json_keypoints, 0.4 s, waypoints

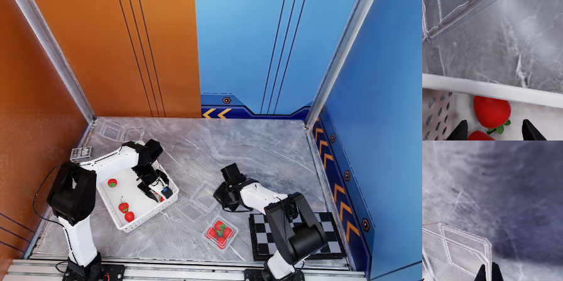R 283 -120 28, 25 38 -89, -51 -73 -46, 5. L 283 115 57, -22 -30 -93, -77 64 -3, 52. Camera -141 -108 920, 64 3 -77, 3 -100 -1
{"right": {"points": [252.3, -166.0, 134.3, 289.3, -110.9, 33.5, 276.4, -129.2, 21.9]}, "left": {"points": [309.8, 151.0, 168.6, 255.7, 137.5, 56.4, 311.1, 91.5, 58.4]}}

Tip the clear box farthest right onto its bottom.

{"right": {"points": [252.4, -165.8, 134.3, 288.4, -112.4, 32.5, 277.7, -127.7, 22.9]}, "left": {"points": [307.9, 144.4, 148.0, 255.6, 129.8, 35.1, 311.6, 84.2, 38.2]}}
